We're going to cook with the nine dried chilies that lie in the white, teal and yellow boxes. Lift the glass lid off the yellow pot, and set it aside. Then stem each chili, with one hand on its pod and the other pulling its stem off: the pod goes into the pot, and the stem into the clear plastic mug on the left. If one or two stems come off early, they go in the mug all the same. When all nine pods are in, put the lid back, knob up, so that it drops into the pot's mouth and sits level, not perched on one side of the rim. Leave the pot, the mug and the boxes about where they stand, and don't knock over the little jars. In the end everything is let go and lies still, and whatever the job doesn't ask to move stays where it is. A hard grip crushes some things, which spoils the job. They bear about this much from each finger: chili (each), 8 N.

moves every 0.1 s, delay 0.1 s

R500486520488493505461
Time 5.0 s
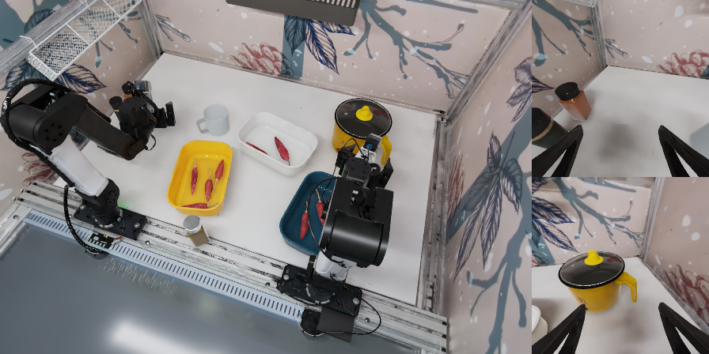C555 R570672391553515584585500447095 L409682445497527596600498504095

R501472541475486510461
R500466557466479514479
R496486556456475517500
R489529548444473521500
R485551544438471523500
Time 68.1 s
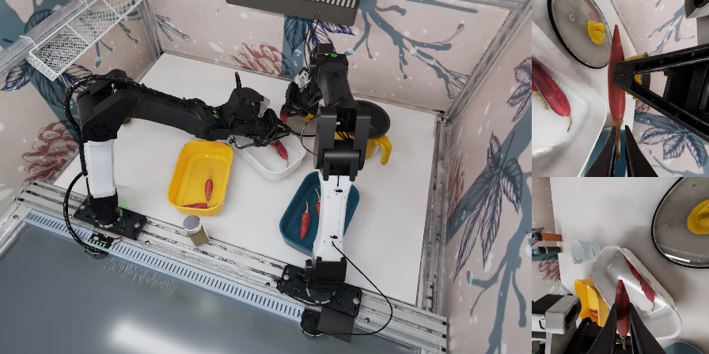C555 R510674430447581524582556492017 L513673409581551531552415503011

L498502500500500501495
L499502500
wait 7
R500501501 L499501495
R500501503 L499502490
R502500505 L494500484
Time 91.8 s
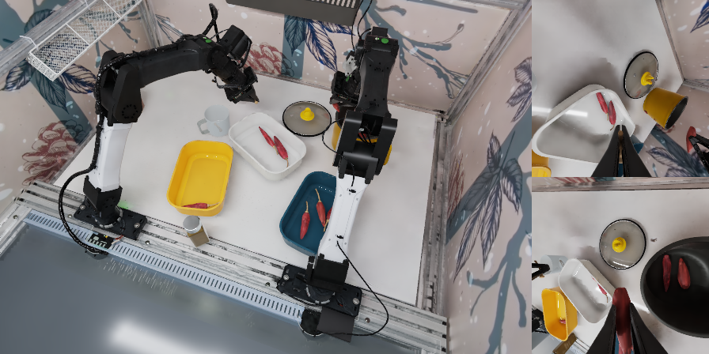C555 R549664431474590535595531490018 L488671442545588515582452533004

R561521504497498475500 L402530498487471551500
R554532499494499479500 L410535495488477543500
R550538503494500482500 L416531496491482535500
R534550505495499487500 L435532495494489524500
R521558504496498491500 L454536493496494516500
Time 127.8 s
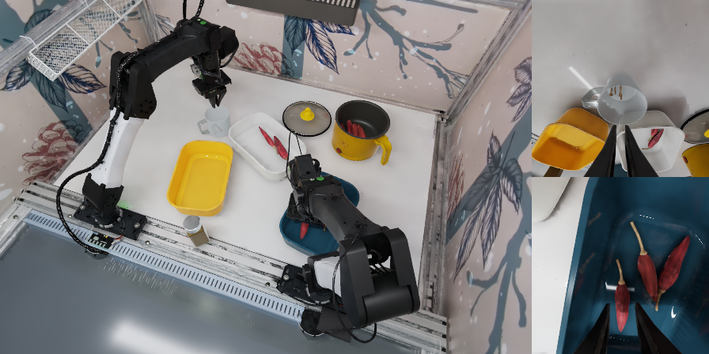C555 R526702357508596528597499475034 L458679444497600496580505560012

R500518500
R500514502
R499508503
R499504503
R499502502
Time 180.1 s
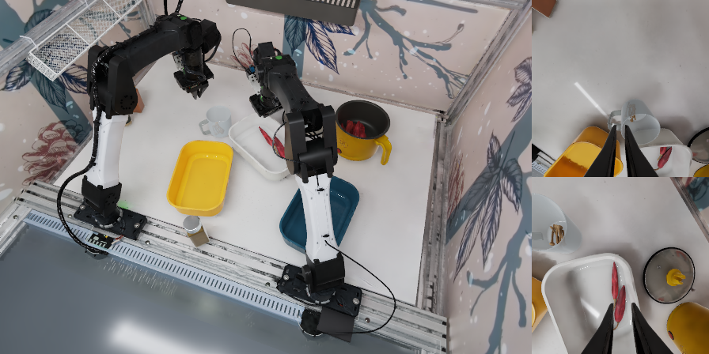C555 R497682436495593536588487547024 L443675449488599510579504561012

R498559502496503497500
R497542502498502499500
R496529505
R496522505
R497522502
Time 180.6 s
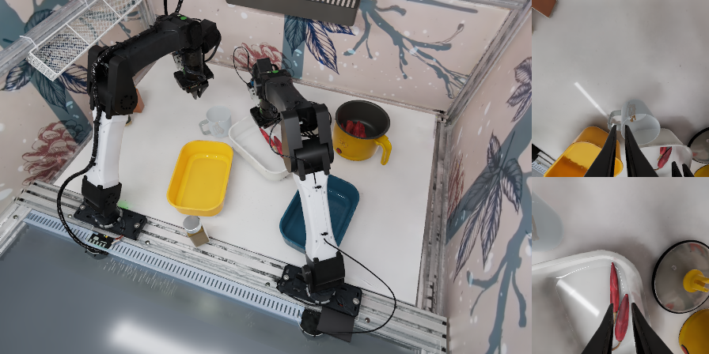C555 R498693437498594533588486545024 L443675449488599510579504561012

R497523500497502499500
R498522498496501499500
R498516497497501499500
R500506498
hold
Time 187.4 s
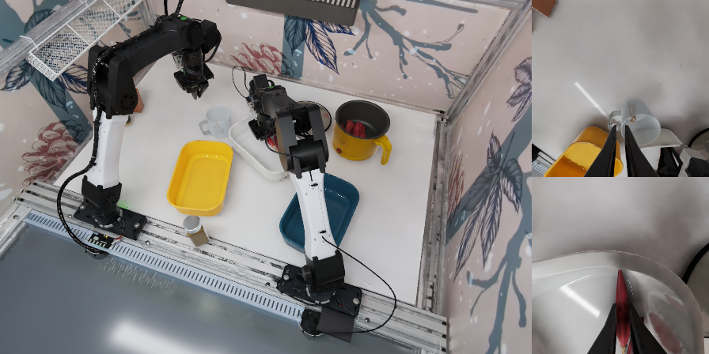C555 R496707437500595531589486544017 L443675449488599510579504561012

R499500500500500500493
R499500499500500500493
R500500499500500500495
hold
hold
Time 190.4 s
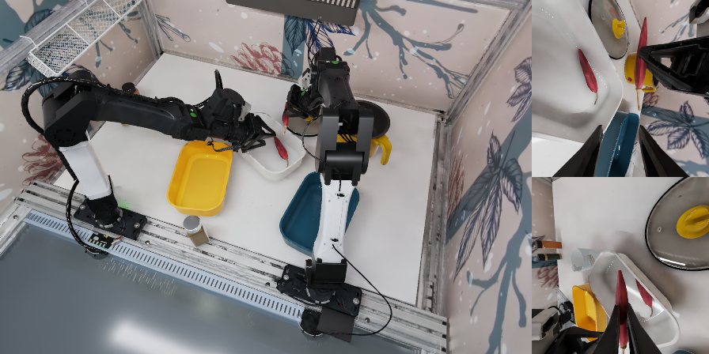C555 R512675431449580531582556491011 L498671402576559528560420507046

R499496501 L508478505504499491500
R500497501 L507479504503499492500
R500497501 L505482503503499493500
R501498501 L503485503502500495500
L502488502502500496500
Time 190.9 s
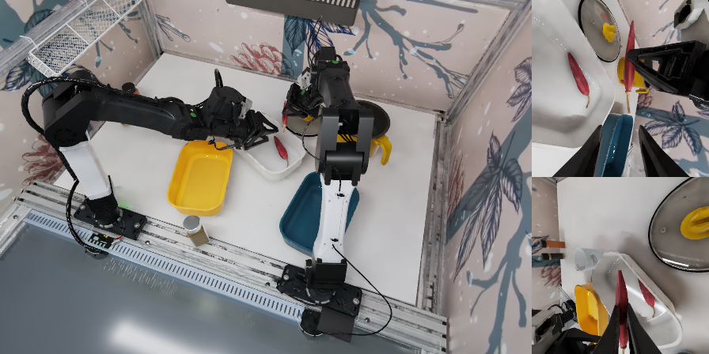C555 R511674431448579531581557492011 L500668403579554530555417505046

L501491500
R500502499 L501493499
R500502499 L500496499
hold
hold
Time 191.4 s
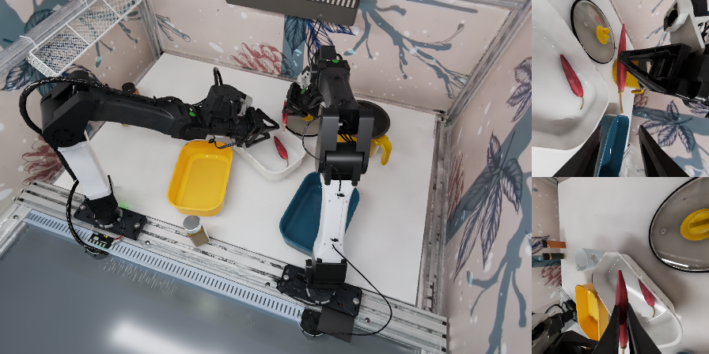C555 R511674431448579532582557492011 L501665403580551531553415504046

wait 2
L507505503
L515509506
L522512508
L527517510
L524520509
L521518507
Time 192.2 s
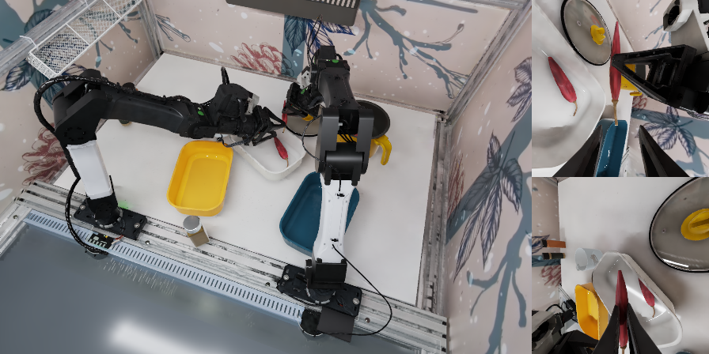C555 R511674431448579531582557492011 L506667406581550531552415504046

L516514505
L513512504
L510511502
L508511501
L506511500
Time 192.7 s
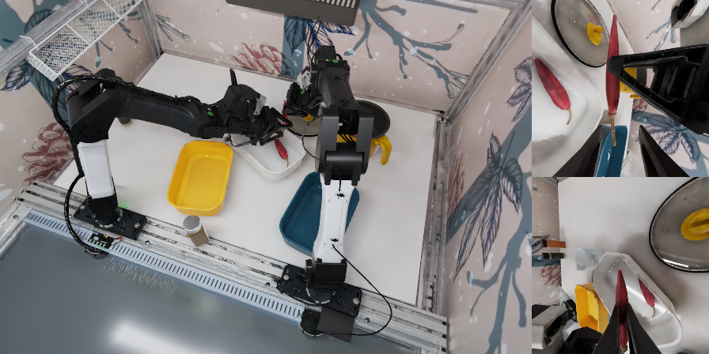C555 R511674431448579531582557492011 L510668408581550531552414504046

L505511500
L505511500
L505511500
L503510500499500502460
L501507500499500501460
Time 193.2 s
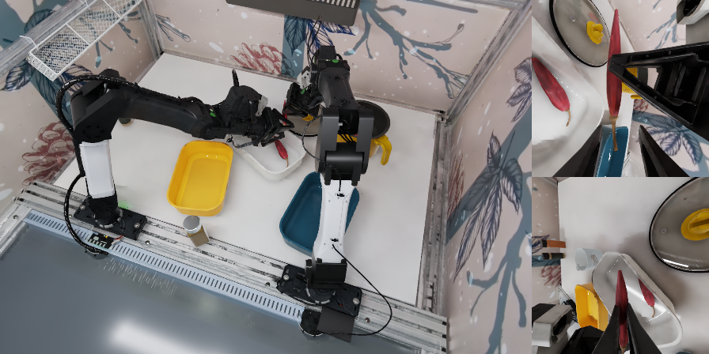C555 R511674431448579531582557492011 L512670408580551531552415504036

L500502500499500500481
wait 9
R500501502 L500498495
R501500503 L499498490
R502500505 L494496484
R504501506500500499500 L489494478
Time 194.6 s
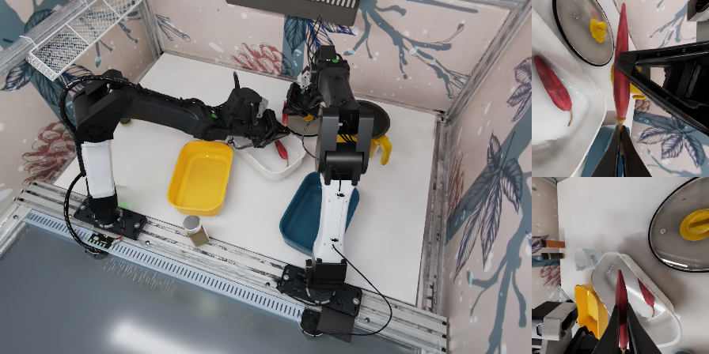C555 R511674431448579531582557492011 L512671408580551531553415505004

R517499506500500495500 L476495482496499506500
R530498505501500491500 L466496489493497511500
R552495500499500484500 L450502514487491522500
R571495494498501479500 L438513531481488531500
R583496490496501475500 L428521545476485539500
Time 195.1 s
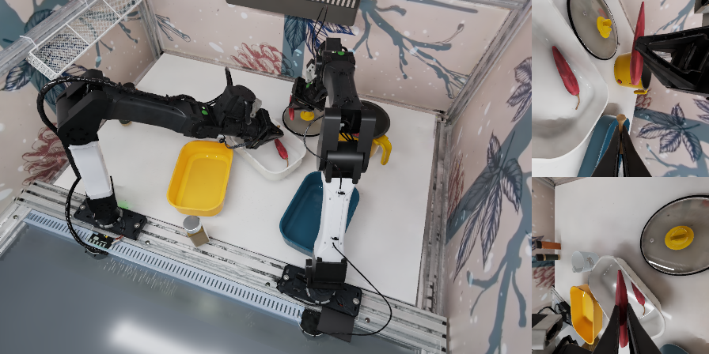C555 R519670434455582534587550494011 L505667405575559530559420511004

R586498485494500473500 L420528543472485544500
R583501484493499472500 L416541536467486548500
R582503483492499472500 L411552528464487552500
R577510483491499472500 L408554521463489552500
R574514484492499472500 L407547516464490549500
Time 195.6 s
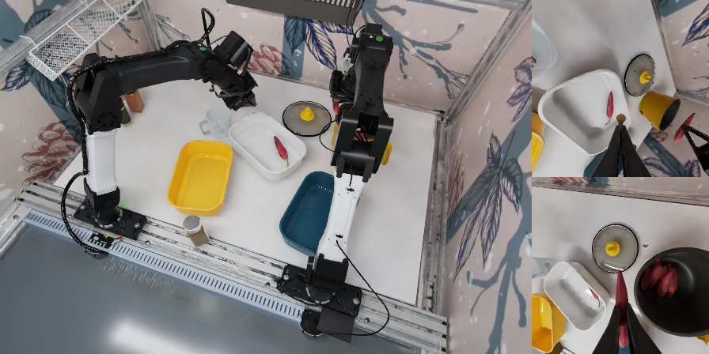C555 R551664433484592536598520492011 L486667434539589524576454545004

R568522486492499472500 L411540508470493541500
R565525489493499472500 L415535502475496534500
R547520494495499479500 L434525487480500525500
R530507498499499486500 L458513483486502517500
R517497501501500491500 L475507480490503512500
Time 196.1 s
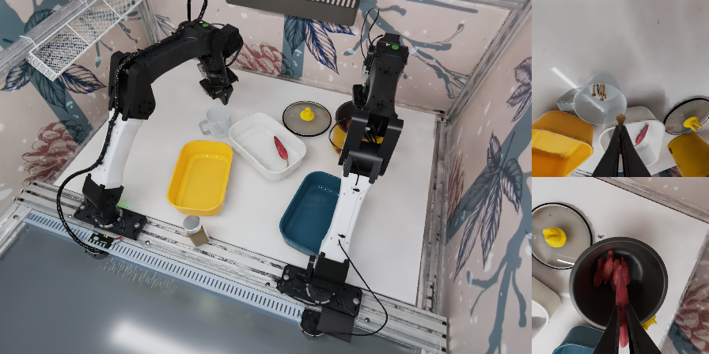C555 R572671429510595528599491493011 L464679446506600503579493561004

R510497500501500495500 L483506482492503510500
R508497498500501497500 L485506484493502509500
R506498498 L486506485493502509500
R505498498 L487506487494502508500
R504498498 L490505489495501506500
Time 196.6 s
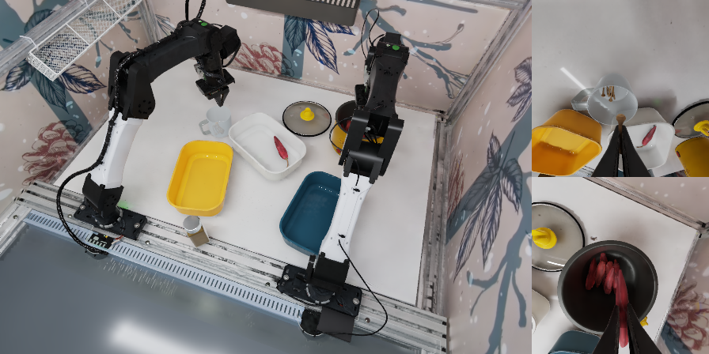C555 R574671429515595529599486494011 L461679444502600499580499560004

R503498498 L492504492496501504500
R502498498 L495503495498500502500
L497502497
L498502498
R499498500
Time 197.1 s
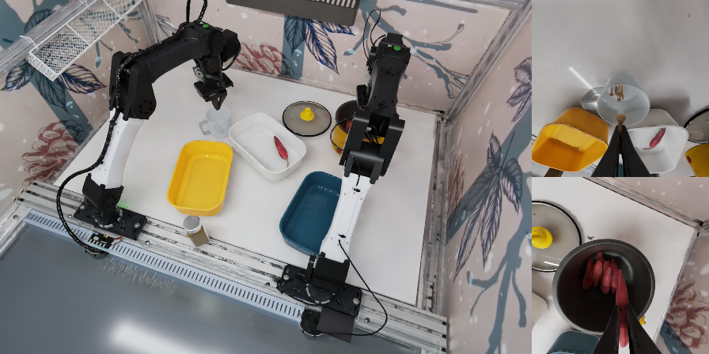C555 R576671429516595528599486493011 L459680442497600495581505559004

R499498500
R499498500 L501498501
R499498500 L502497502
R499497500 L502497502
R499497500 L502496502
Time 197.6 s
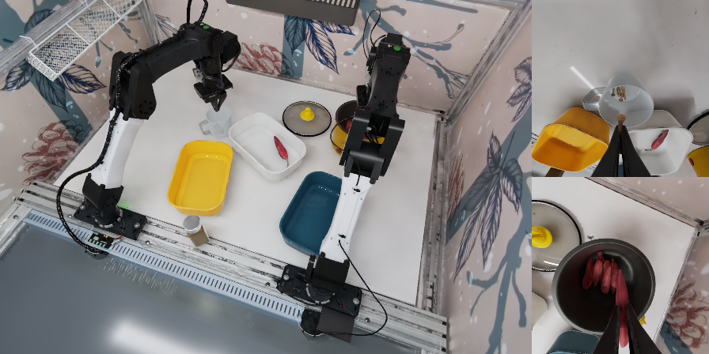C555 R576671429516595528599486493011 L458681442496600495581506559004

L502496502
L501496501
L501496501
L501496501
L501497500
L500497501
L500497501
L500497500
L500497500
L500497500
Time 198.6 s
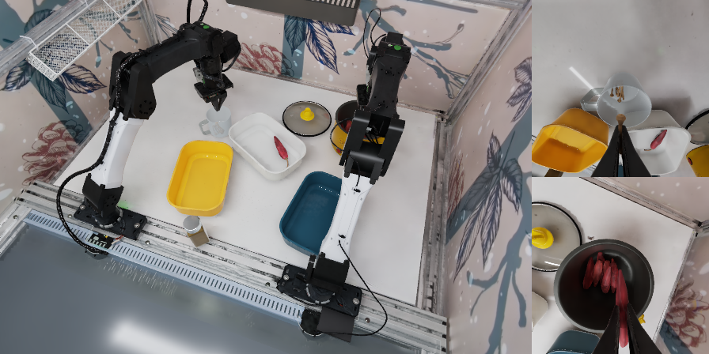C555 R576670429516594529599485493011 L459681442497600495581505559004

hold
hold
hold
R500516501 L500516499
R500532501 L500531499
R501540503 L499542500
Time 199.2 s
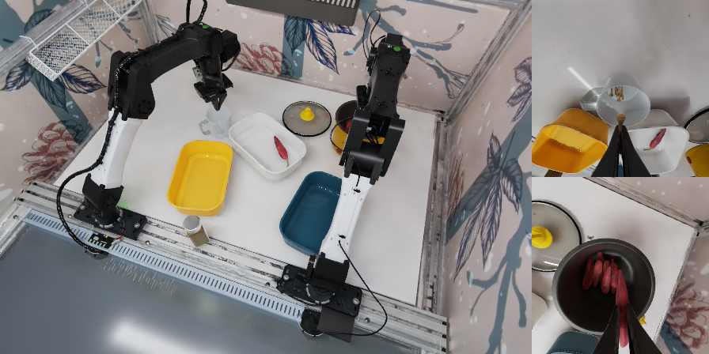C555 R575673428516595528599486493011 L458682442497600496581505559004

R503536508503500499500 L501545504
R505523515506500498500 L504538509
R506516516506500498500 L506531510502500498500
R505506514506500498500 L506521509
R504504510504500499500 L504517505
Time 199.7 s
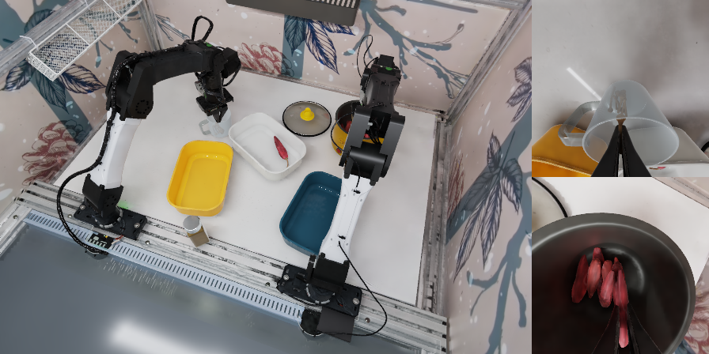C555 R575687428515595527599486493011 L458694442498600496581504559004

R502505505 L500517500
R502503503 L498517498497500502500
R501503502 L498517497497500502500
R501503501 L498518497497501503500
R501504501 L498516497497500503500
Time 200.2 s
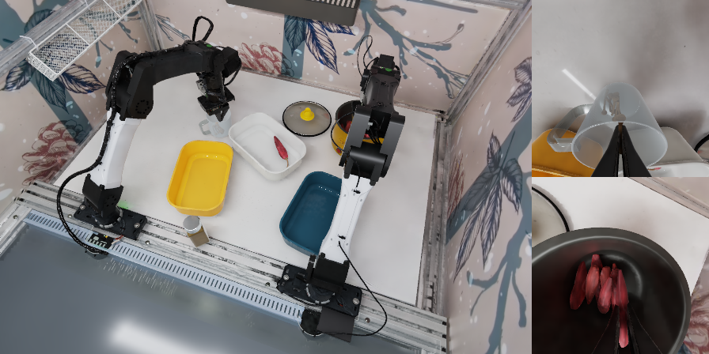C555 R576687430516594530599485493011 L459694443499600498581502559004

R501504501 L498513498497500502500
R500503500 L498508498
R500504500 L499502499
R500504500
R500503500
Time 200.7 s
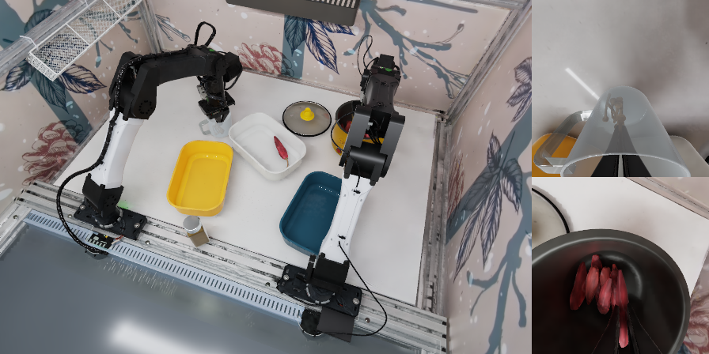C555 R576687430516594530599485493011 L459698442497600496581505559004

R500504500
R500503500
R500503500
R500503500
R500503500
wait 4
R500499500500500500512 L500499500500500500508
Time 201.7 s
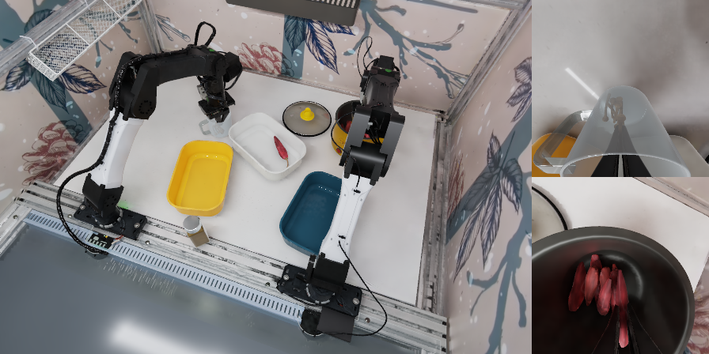C555 R576688430516594529599485493011 L459698442497600495581505559004

R500499500500500500512 L500499500500500500508
R500499500500500500507 L500499500500500500505
hold
hold
hold
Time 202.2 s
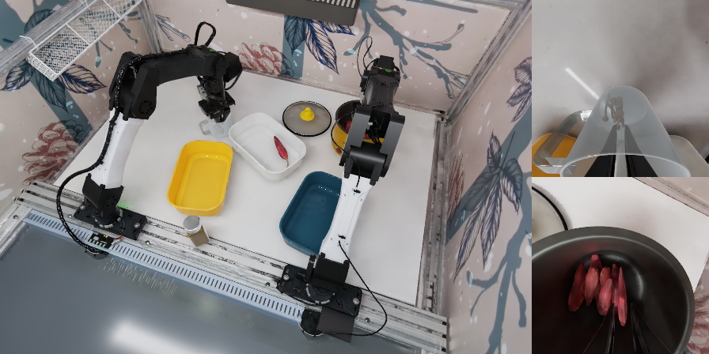C555 R576688430516594529599486493022 L459698442497600495581505559011

R500484500 L499490501
R500468500 L499480502
R494454499500499499500 L499466503
R486450495498498500500 L499458503
R462466486494494501500 L497454499
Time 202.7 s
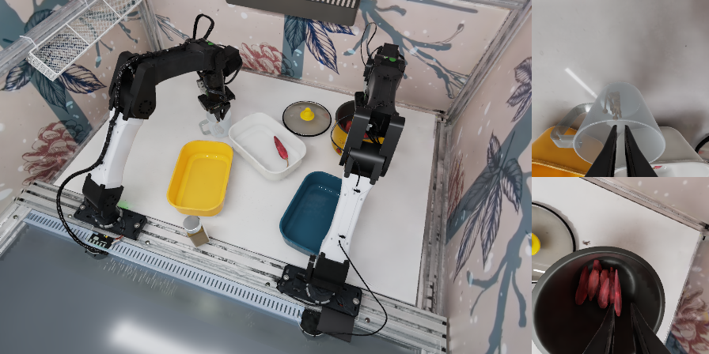C555 R577677432517593533598484492022 L460692444499600497581503559011

R442482480492491501500 L495454495
R420500476489488501519 L493473493496500503500
R412497475492487500519 L492491491495500504500
R416495478497488498510 L491505491494500505500
R423498479499489498500 L494508494496500503500
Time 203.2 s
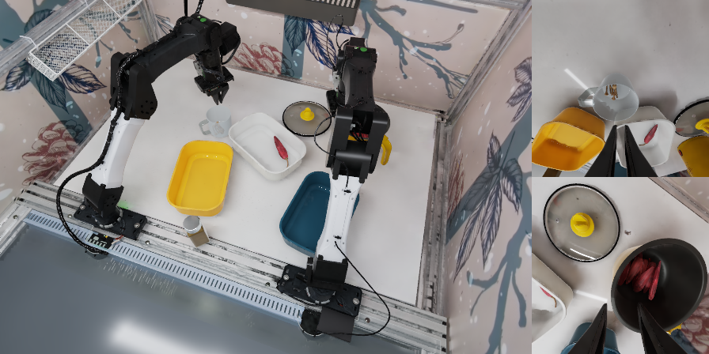C555 R550676427509597524599488510041 L460676444500600498581501559011

R428507482500490497500 L497505498
R429513486501490497500 L499503500
R436520489501491497500
R442521491502492497500
R464526496504496498500
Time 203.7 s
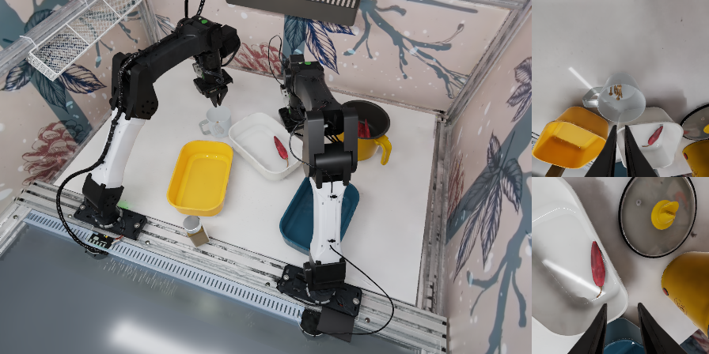C555 R518685419506598518595489530041 L459678443498600496581504559011

R481533499504499498500
R495533501504502498500
R501529504505503498500
R501519505505502498500
R501512504503502498500
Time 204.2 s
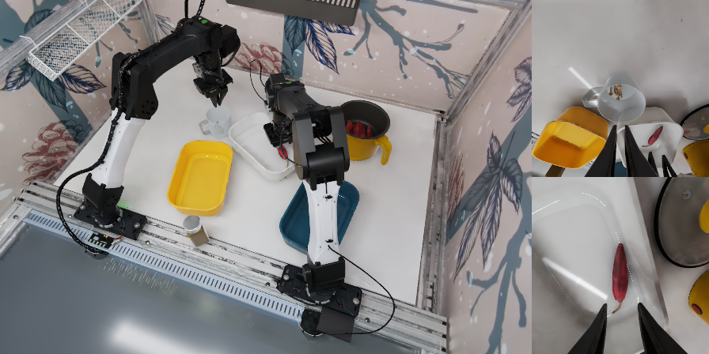C555 R510697418505598520593488534041 L459678443498600496581504559011

R501505503502501498500
R502503501
R502502499
R502502498
R502503498
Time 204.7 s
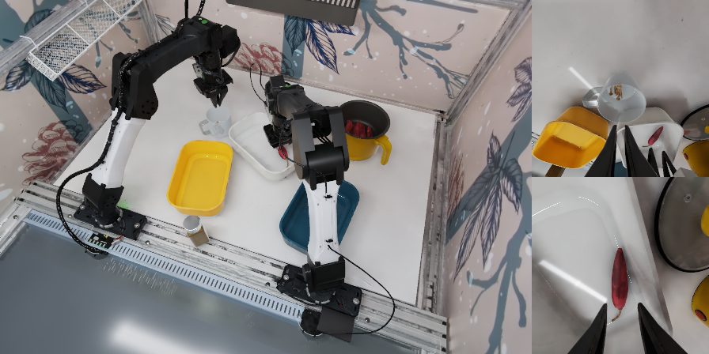C555 R510698419505597522594488533041 L459678443498600496581504559011

R502502497
R502502497
R501501498
hold
hold
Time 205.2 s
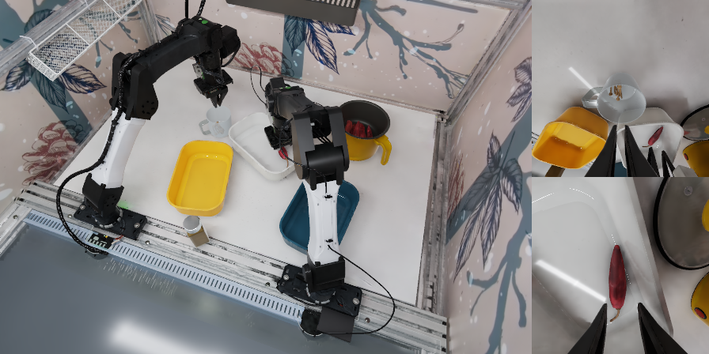C555 R511699418507597522594486532041 L459678443498600496581504559011

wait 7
R499505500
R498512499
R498518499
R498521499
R498520501
R498519502
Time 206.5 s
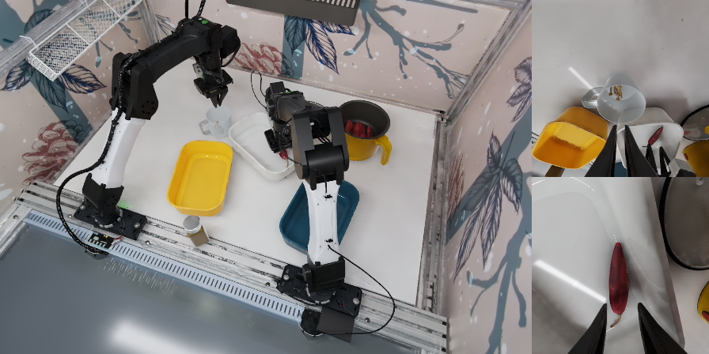C555 R511703418507597522594486532041 L459678443498600496581504559011

R498515502
R498510501
R498507501
R498507499
R498507499
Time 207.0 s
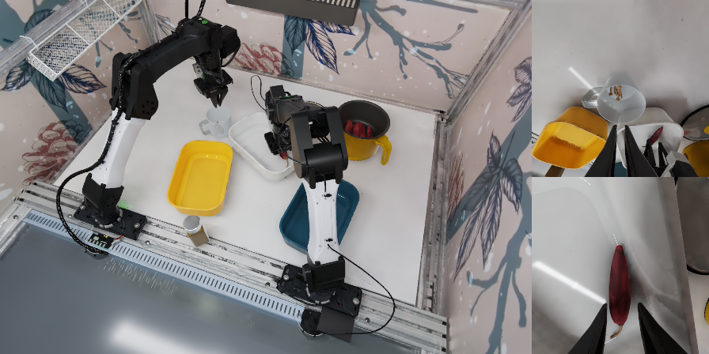C555 R511705419507597523594486532041 L459678443498600496581504559011

R499507498
R499506498
R499504498
R499502499
hold
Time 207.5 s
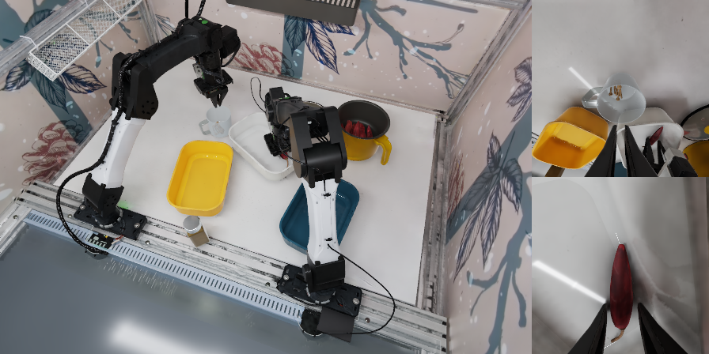C555 R511707418507597522594486532041 L459678443498600496581504559011

R500500500500500500484
R500500500500500500484
R500500500500500500491
hold
hold
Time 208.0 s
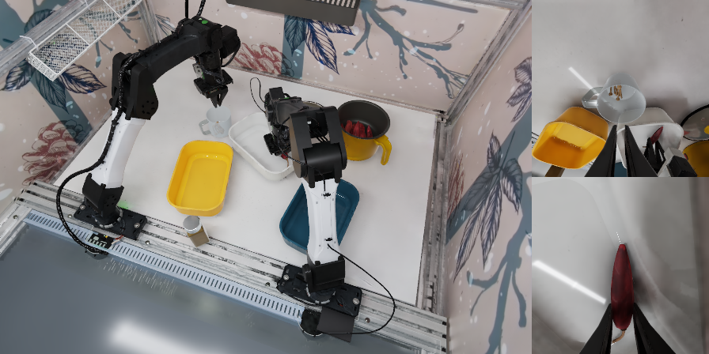C555 R510707418507597522594486532027 L459678443498600496581504559011

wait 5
R500488500
R500477500
R500459500
R499441503
R499432505502503505500 L520493482509506487535
R500428504501505509500 L540486463517511474535
R501436504497511519500 L559470451527515461519
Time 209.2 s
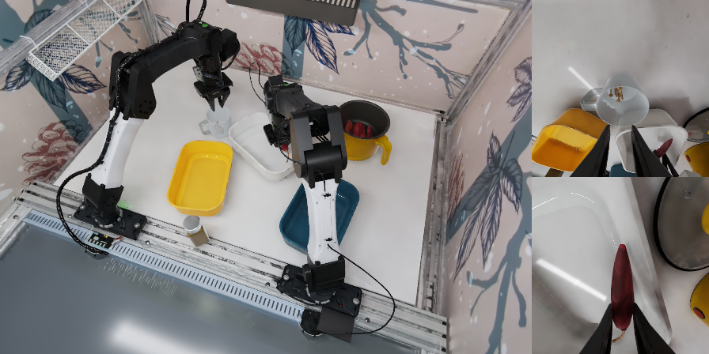C555 R510696420507598520594487532027 L458683439498600494582505558036

R501445505494515528500 L586445460537518448500
R502458506492520537500 L596439469540517442500
R499474505490522543500 L593445471538515442500
R492482505490521548500 L588453473533514446500
R487479509494521550500 L585450475531513448500
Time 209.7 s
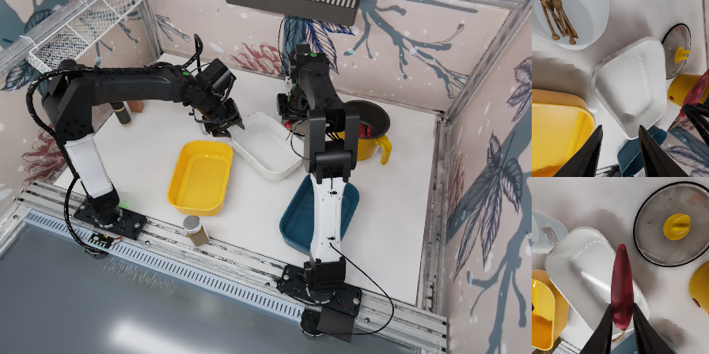C555 R513679426477595520597522509027 L477677412545588518583452529046

R485477509498515538500 L580448489526509455500
R485479507501508525500 L571450500521505462500
R487483503502502514500 L550453510515501471500
R489486502503500509500 L530466511510499481500
R492488501503499506500 L517469508507498486500
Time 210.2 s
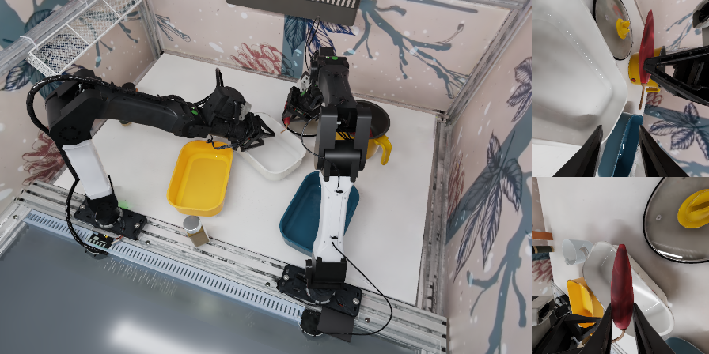C555 R512677428450584522585553491027 L498674405575561526562422506046

R494489500502499505500 L513471506506499489500
R496489500503499503500 L510475505504499490500
R498490500503499502500 L509477504504499491500
R499491500 L508479503503499493500
R500492500 L506483502503499494500
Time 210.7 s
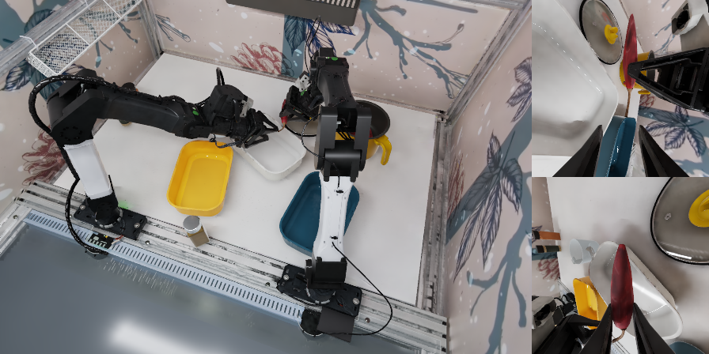C555 R510676428446581522582557491027 L500670406578555529556418504046

R501493500 L503487502502499496500
R501495500 L502489502501500497500
R501497500 L501492500
L501493499
L501495498
